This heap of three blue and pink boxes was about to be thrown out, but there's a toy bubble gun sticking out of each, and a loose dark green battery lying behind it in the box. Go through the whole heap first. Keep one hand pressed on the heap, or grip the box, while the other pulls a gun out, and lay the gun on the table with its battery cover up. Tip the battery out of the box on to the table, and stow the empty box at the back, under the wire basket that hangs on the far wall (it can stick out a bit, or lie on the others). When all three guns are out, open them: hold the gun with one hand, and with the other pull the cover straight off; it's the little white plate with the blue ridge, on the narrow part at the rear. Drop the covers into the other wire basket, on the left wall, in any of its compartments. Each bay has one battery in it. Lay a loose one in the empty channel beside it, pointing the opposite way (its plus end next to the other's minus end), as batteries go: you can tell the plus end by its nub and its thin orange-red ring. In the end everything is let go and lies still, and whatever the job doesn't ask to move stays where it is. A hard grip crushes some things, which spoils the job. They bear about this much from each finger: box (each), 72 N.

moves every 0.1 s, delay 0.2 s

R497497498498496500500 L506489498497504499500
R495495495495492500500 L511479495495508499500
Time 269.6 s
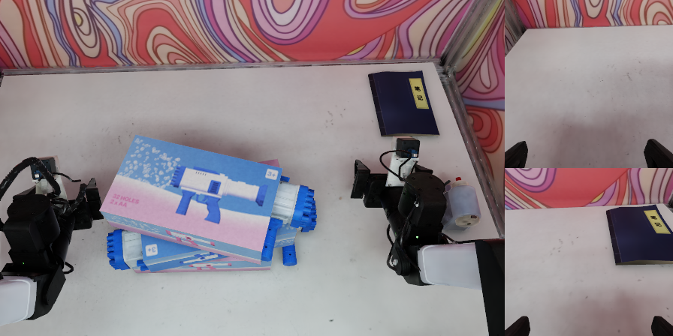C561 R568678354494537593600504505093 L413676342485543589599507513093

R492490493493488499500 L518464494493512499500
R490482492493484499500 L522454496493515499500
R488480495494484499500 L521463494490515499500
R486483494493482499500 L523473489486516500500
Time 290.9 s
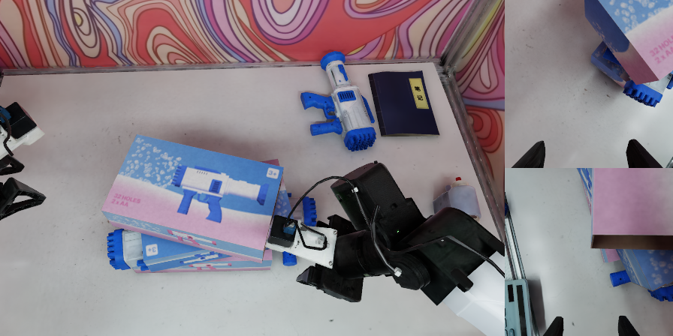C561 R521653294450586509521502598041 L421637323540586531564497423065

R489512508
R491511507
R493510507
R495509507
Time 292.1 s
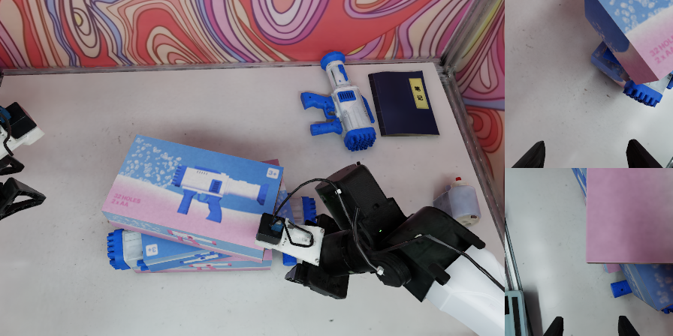C561 R517657296449586509522503597041 L421637323540586531564497423065

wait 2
R491505502
R484508504
R483509505
R484506507
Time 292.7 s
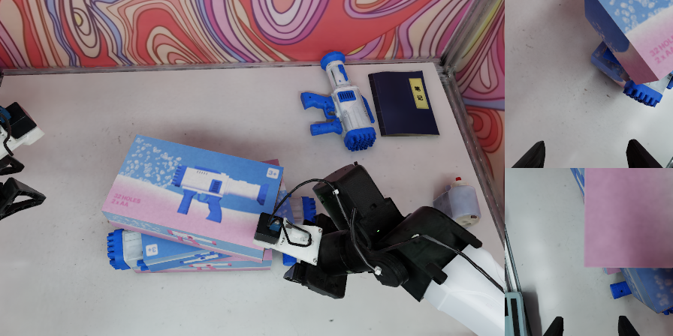C561 R516657296450586508522503598041 L421637323540586531564497423065

R486503507
R486502507
R488500506
R489498506
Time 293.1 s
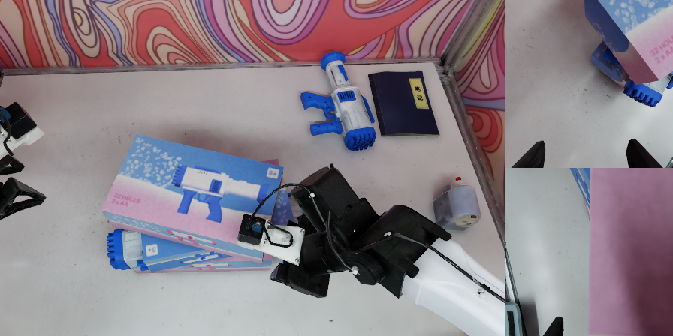C561 R511661297450586507521504598041 L421637323540586531564497423065

R489496506
R489495507
R488495507
R489493508
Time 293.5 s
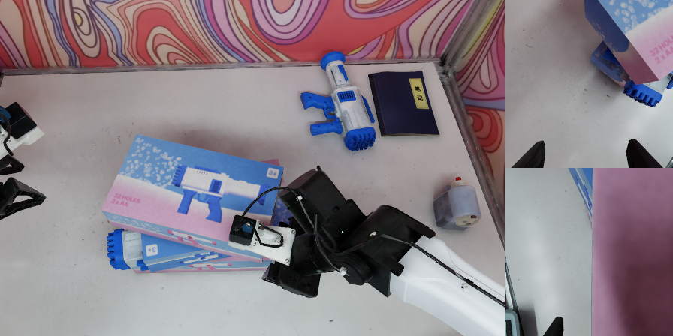C561 R509663297451587507522504598041 L421637323540586531564497423065

R491490507502501502500
R492490507502500503500
R493491506502500503500
R494491505503500503500
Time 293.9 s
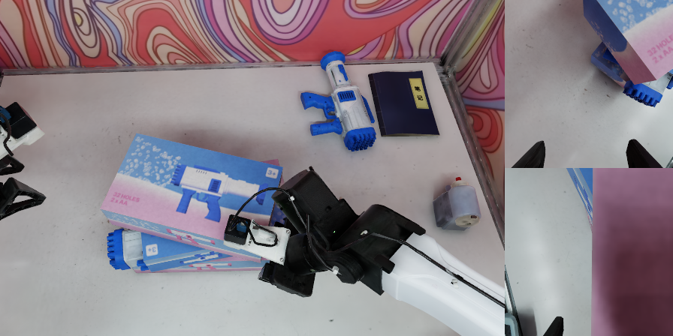C561 R507664298452587507522505597041 L421637323540586531564497423065

R494491505503500503500
R495491505502500502500
R496493504
R498497502
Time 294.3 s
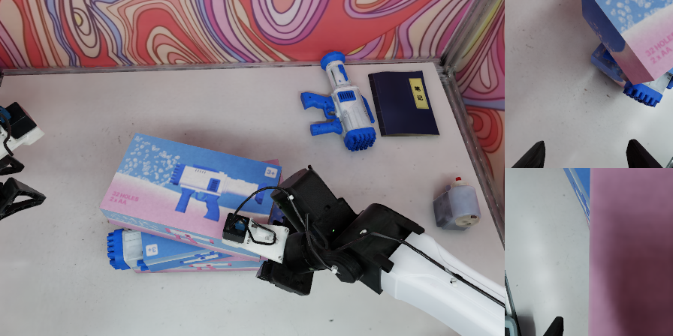C561 R506663299451587508523504597041 L421637323540586531564497423065

R501501499
R502502498
R502502498
R502502498
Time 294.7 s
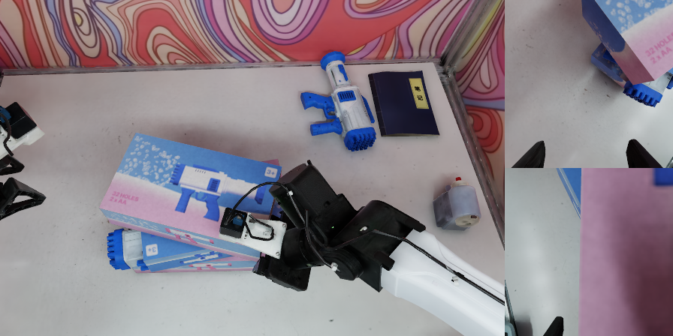C561 R505661300449586509523503597041 L421637323540586531564497423065

R502502498
R502502498
R502502498
R501502498
R501502498
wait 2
R501501499500500500460
R501501500500500500460
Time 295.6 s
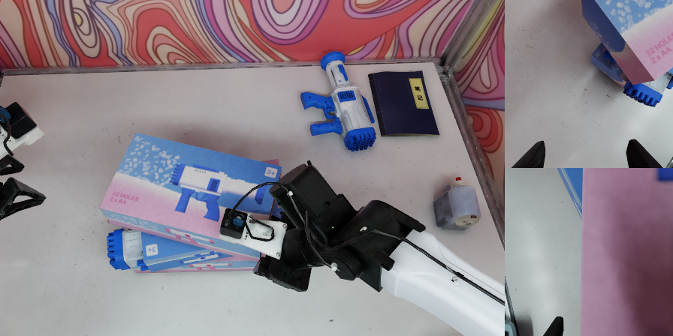C561 R505661299450586509523503597041 L421637323540586531564497423065

R501501500500500500481
hold
hold
hold
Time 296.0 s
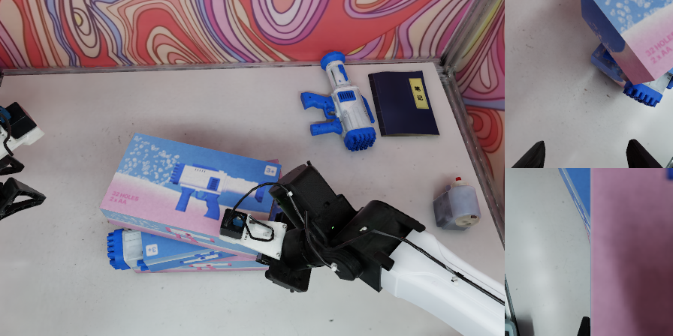C561 R505661299450586509522503597002 L421637323540586531564497423065

R500485497501500504500
R499468494502500508500
R497457510501505510500
R493448529500510513500
R501455541499511513500
R513471541498510510500
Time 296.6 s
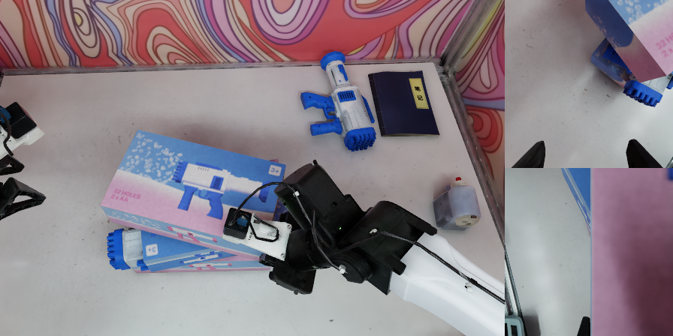C561 R506656299448585510525504597002 L421637323540586531564497423065

R523486532496507507500
R526490527496505506500
R526487526499502507500
R526486526501501507500
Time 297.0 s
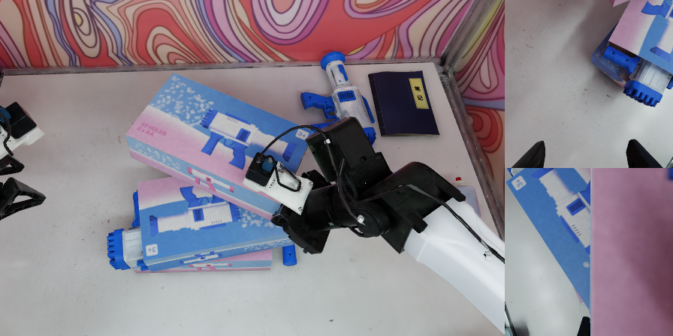C561 R512650313444581516539510591002 L421637323540586531564497423065

R527486526501500507500
R526487526501500507500
R527487526501500507500
R527491524502500507500
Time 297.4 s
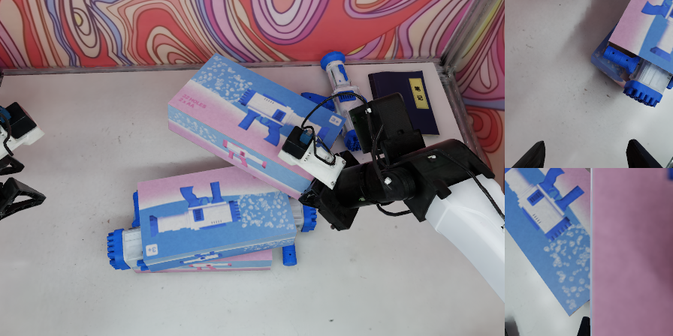C561 R524649322443580518547514587002 L421637323540586531564497423065

R528493523502500507500
R528496522502500507500
R525505518502499506500
R522514513503498506500
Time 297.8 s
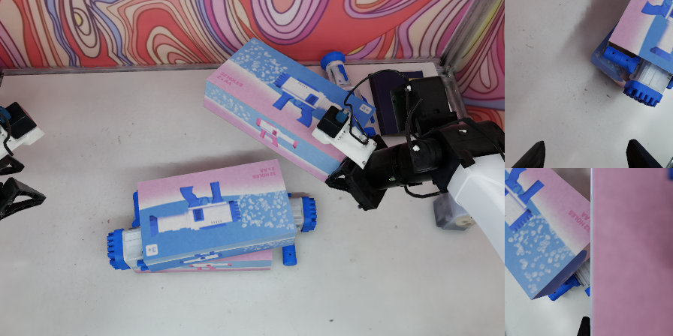C561 R536650330442579520552517584002 L421637323540586531564497423065

R518520508503497506500
R513529501503496505500
R510534499504496505500
R507535497505496504499
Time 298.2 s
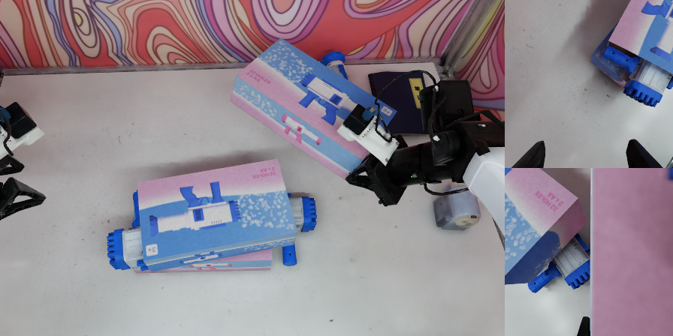C561 R545657333441578520555520581002 L421637323540586531564497423065

R506534499507496506499
R507532501508496508499
R506531502509496509499
R505525504510496513500
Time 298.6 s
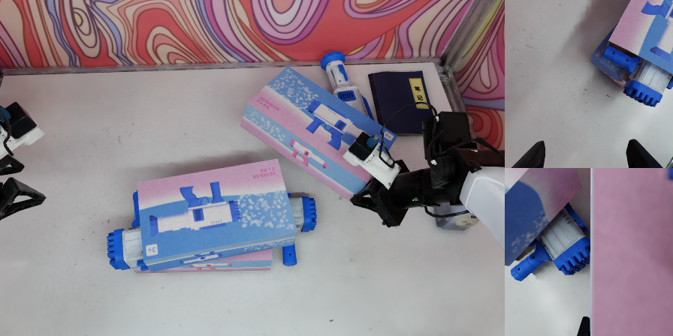C561 R549671329440578519554522581002 L421637323540586531564497423065

R502518505511495517499
R499508507512495517499
R497501507513495516499
R494497505513495514499
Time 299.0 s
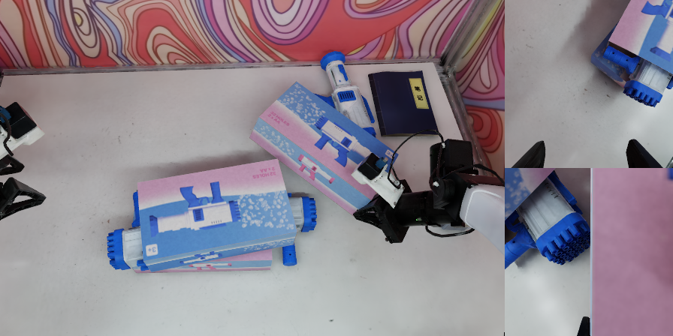C561 R553682327434572521553525581002 L421637323540586531564497423065

R495496504512496513499
R496498503510497513499
R496499502510497513499
R496498502510497513499
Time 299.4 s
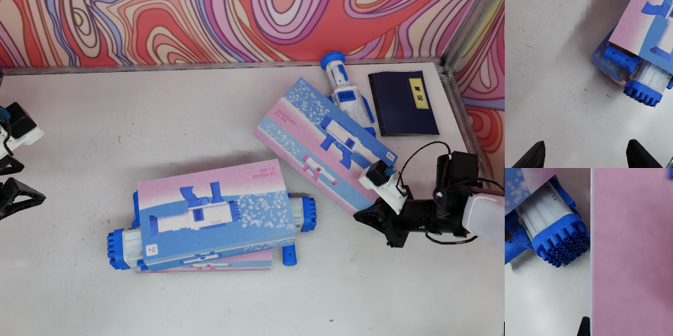C561 R554685328427564525549523584002 L421637323540586531564497423065

R496495501511497513499
R497493501512497514499
R498492501513498514499
R497493501515498516499
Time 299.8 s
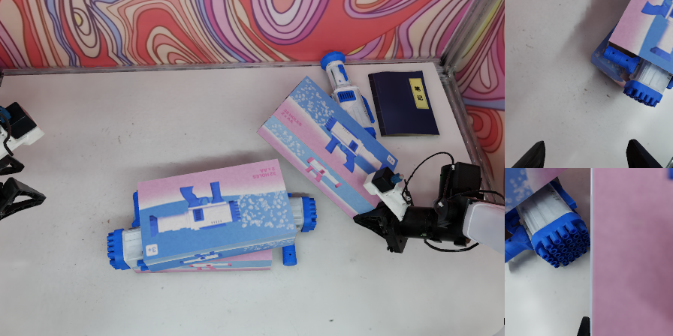C561 R554687328423557528548522585002 L421637323540586531564497423065

R497494500517499517499
R496493501518499517499
R496491503519500516499
R495489505518500515499
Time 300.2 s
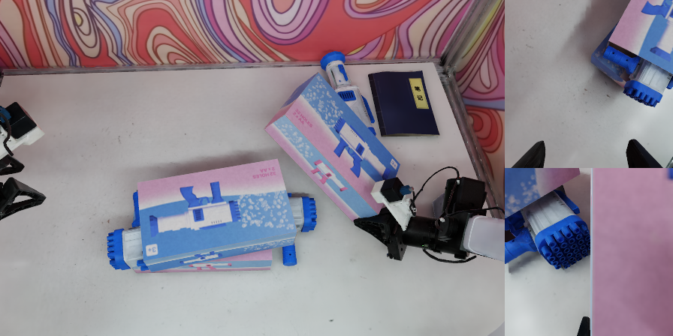C561 R554689326418545535547519586002 L421637323540586531564497423065

R496488506517501513499
R497486507516500512499
R498486507515500511499
R500485506515499511499
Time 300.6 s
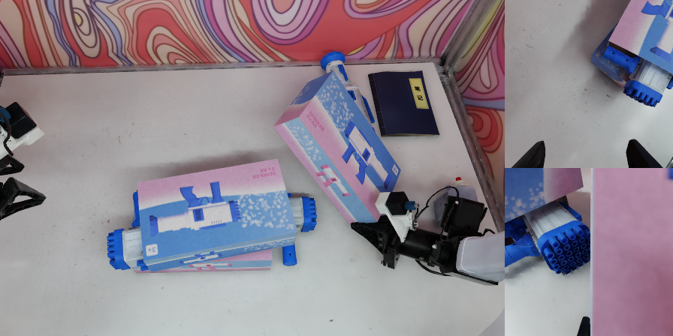C561 R553690326415532542548514587002 L421637323540586531564497423065

R501485505514498511499
R502485504514497510499
R502485503513497509499
R501485501512497506499
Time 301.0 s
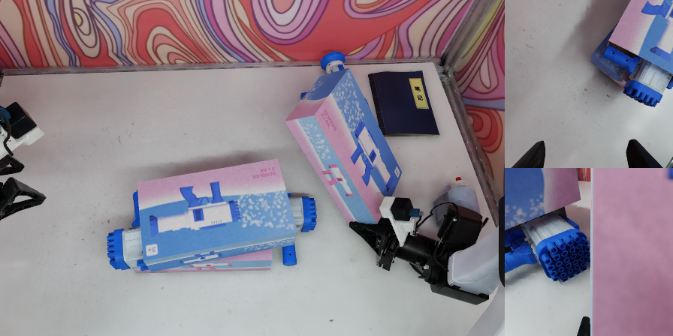C561 R553691327414520546549513586002 L421637323540586531564497423065

R500484500510496504499
R500485500509496501499
R500489500507497501499
R500493499505497500499
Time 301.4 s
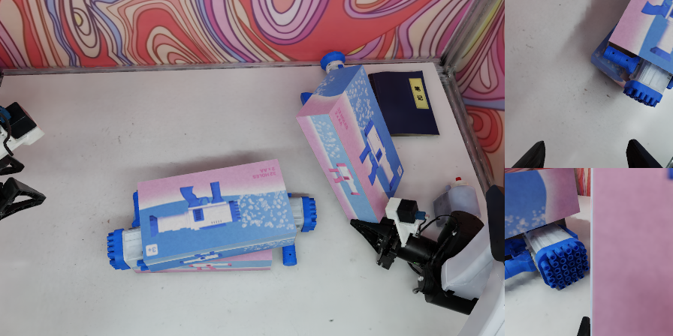C561 R553689328413512548549511587002 L421637323540586531564497423065

R500495499503498500499
hold
hold
hold
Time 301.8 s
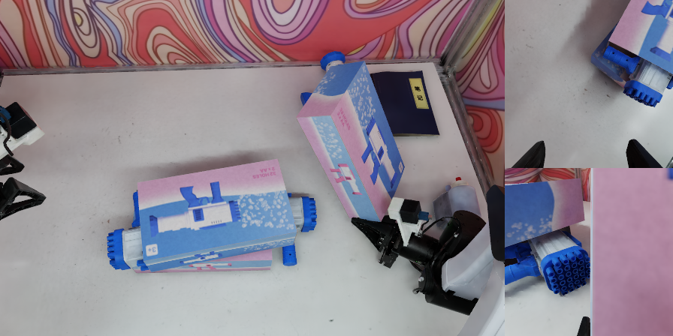C561 R553687327412509546547508588002 L421637323540586531564497423065

hold
hold
R501499502
R501499502
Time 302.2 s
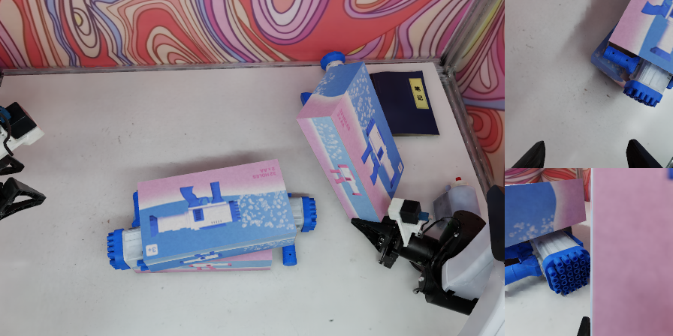C561 R553687327411509545546508588002 L421637323540586531564497423065

R501499501
hold
hold
hold
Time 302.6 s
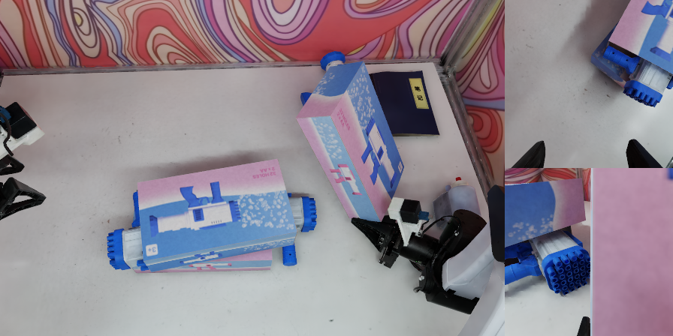C561 R553687327411509545546508588002 L421637323540586531564497423065

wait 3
R499482503
R498464505500500498499
R487455520497497492499
R477461534493495486499
R471485540486494484499
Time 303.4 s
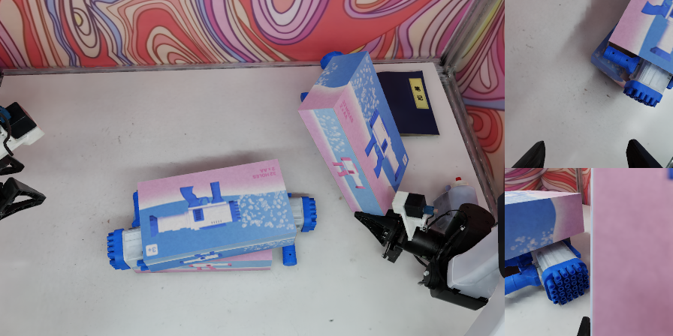C561 R553678329412509546546503589002 L421637323540586531564497423065

R471508535479497483499
R475521529476498482499
R477524526479499481499
R478525529482498481499
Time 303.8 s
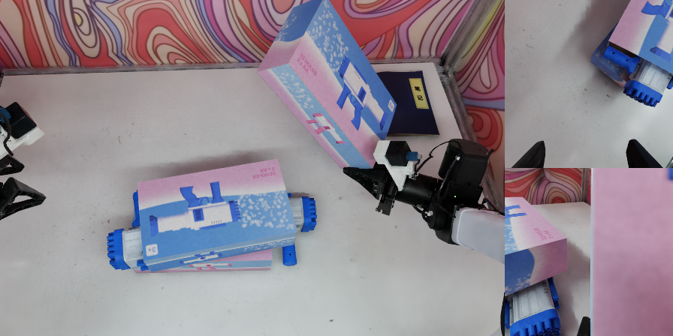C561 R545664344411522539539493592002 L421637323540586531564497423065

R478526528484498481499
R479526529486497480499
R479523530488497480499
R479522531489497480499
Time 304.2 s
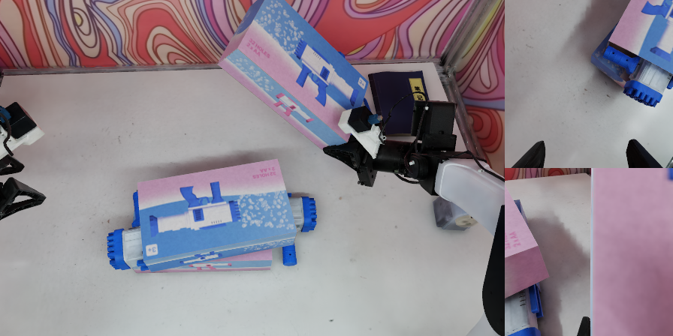C561 R537665355415542533534496594002 L421637323540586531564497423065

R479526530490497480499
R480530529490497480499
R480533529490497480499
R487530517491498484499
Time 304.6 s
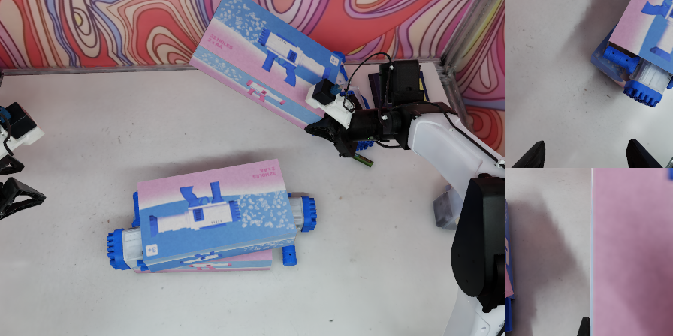C561 R529666368423557527529493595002 L421637323540586531564497423065

R488534515491498485499
R488538515492498485499
R484541525493498484499
R486537515494498487499
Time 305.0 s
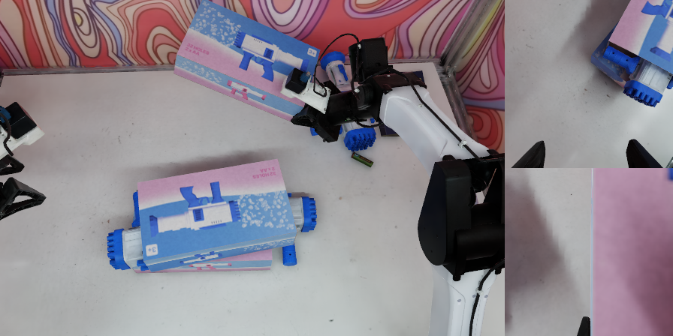C561 R524671376432569523525493597002 L421637323540586531564497423065

R488541510493498487499
R491540507493499487499
R491538513495499488499
R493540505494500489499
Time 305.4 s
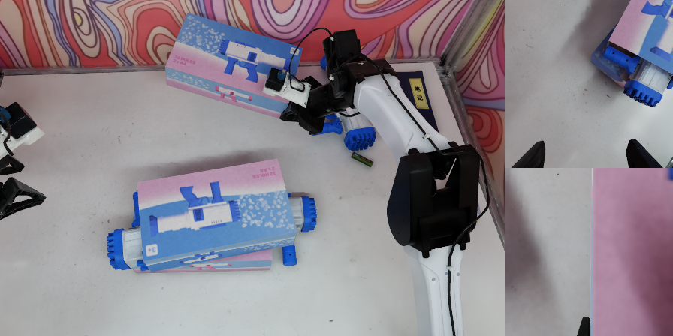C561 R519679384440577520522492597002 L421637323540586531564497423065

R496540496493500490499
R498536492493500491499
R499527495496500494499
R498520498497500496499
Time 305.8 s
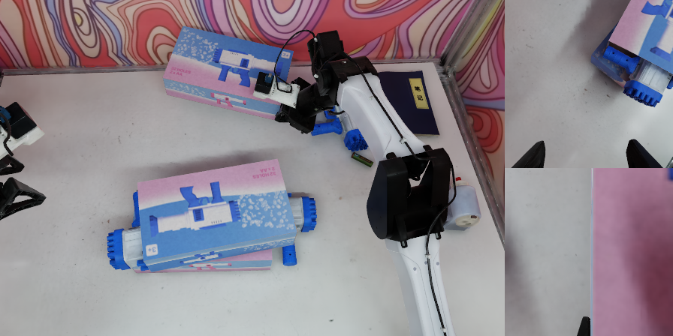C561 R518687387447583518520492598002 L421637323540586531564497423065

R497516498498500497499
R497516498498500498499
R496516497497500498499
R496519497497499498499
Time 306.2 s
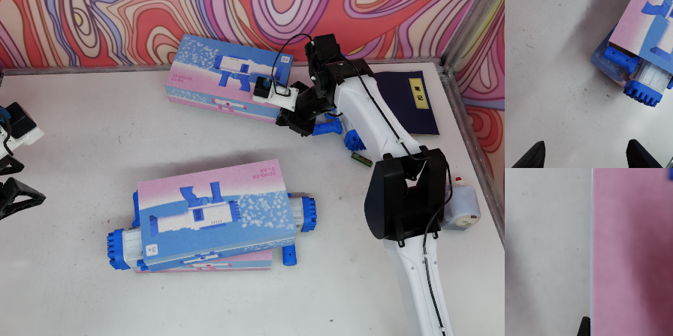C561 R518689387449585517520493598002 L421637323540586531564497423065

R496521497498499498499
R497519497
R499514499
R499512501
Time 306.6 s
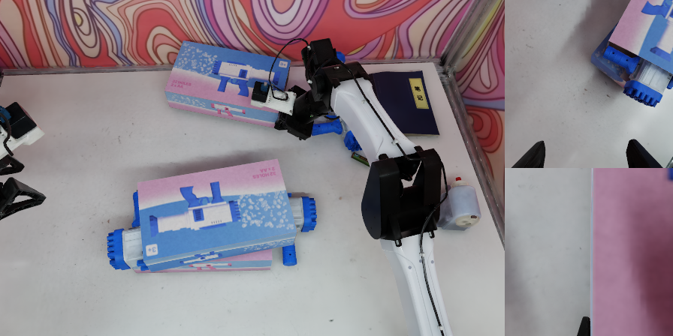C561 R518693386451586515520494598002 L421637323540586531564497423065

R499511501
R499511500500500500514
R499509499499500500508
R499509499499500500506
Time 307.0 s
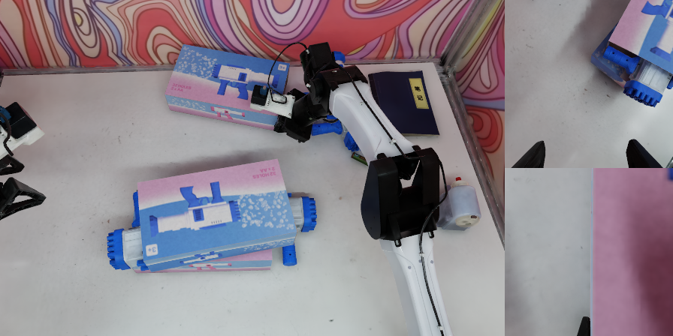C561 R517695386451586515520494598002 L421637323540586531564497423065

R500507498
R500507498
R500508497
R500508497
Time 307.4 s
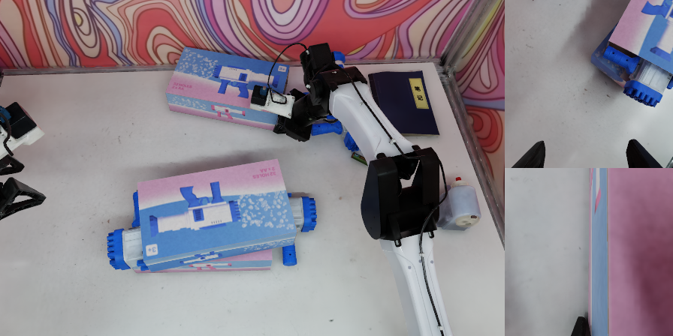C561 R517696387451585516520493598009 L421637323540586531564497423065

R500507497
R500504498
R500504498499500500513
R500504498499500500513
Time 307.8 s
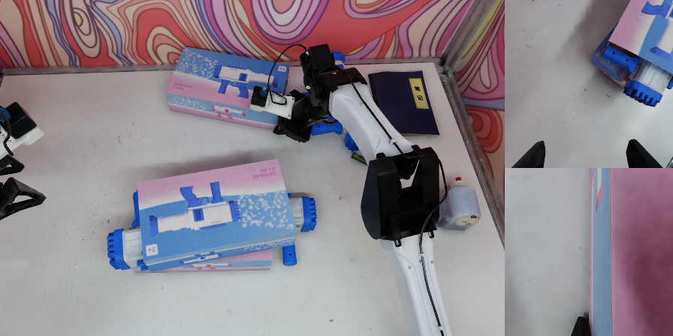C561 R517696386451586516520493598009 L421637323540586531564497423065

R500505497498500500508
R501505495497500499500
R501505495497500499500
R501505495497500499500
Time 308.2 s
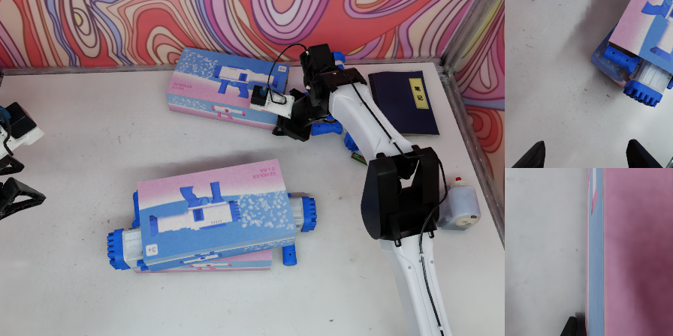C561 R517696387450585517520492598022 L421637323540586531564497423065

R501505495
R501505495
R501505495
R501504496
R500504497
R500504498
R501504499
R501504499
R501504499
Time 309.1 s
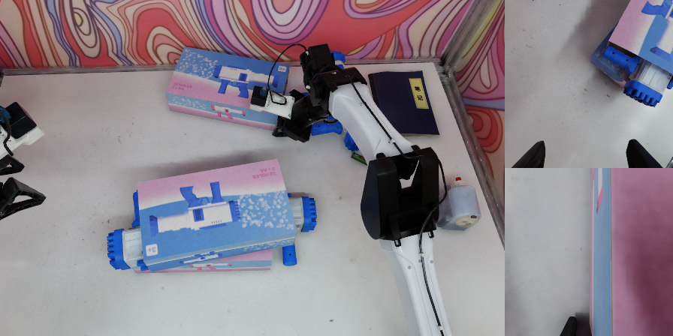C561 R517696386450585516519493598022 L421637323540586531564497423065

R500504499
R514500495 L505505496500504500500
R528496490 L510509492499508501500
R532495489 L510511490499509501500
R527482484499504498500 L514514487499512502500
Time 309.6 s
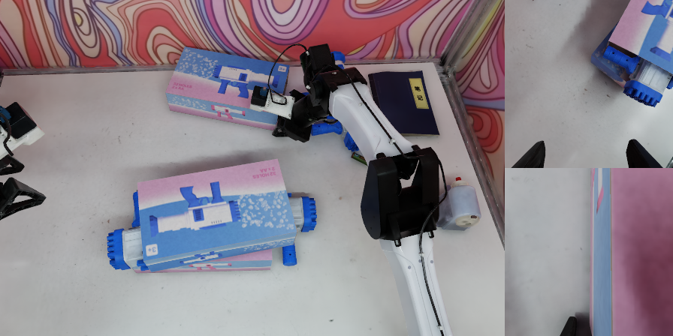C561 R517696386449585515519493598022 L421637323541586530563497423065

R518469483500507498500 L515515484499513503500
R511457480501509498500 L518516482499515504500
R507456491504508498500 L512510487500512504500
R500443496507509500500 L511511487501512504528
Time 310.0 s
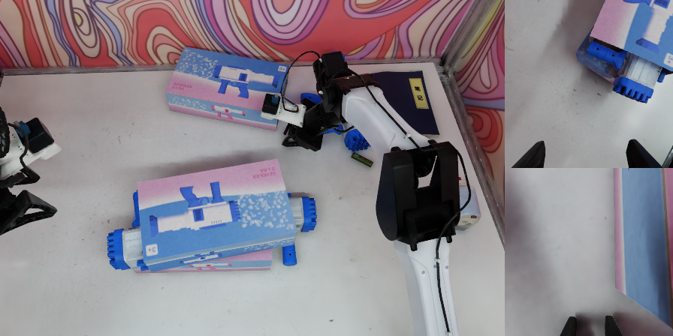C561 R523696378450586510521500598022 L425642319543587523555495416065

R494431499510510502500 L511513486501513505528
R490420495511511503500 L514517482500515505516
R491425503513508503500 L510511487500512504500
R494436509513506504500 L504507492501507503500
